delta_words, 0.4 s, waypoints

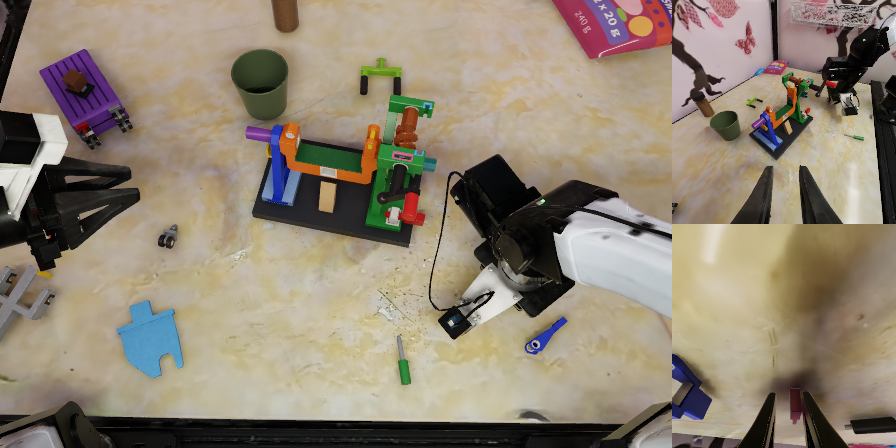R 231 692 228, 22 96 15, -59 1 81, 25. L -216 479 254, 85 30 44, 46 -1 -89, 24. Camera 712, -1 91 41, 100 1 0

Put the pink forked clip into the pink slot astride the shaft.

R left 2 down 1 away 4 tipaway 1 open 1 L right 0 tipaway 0 close 1
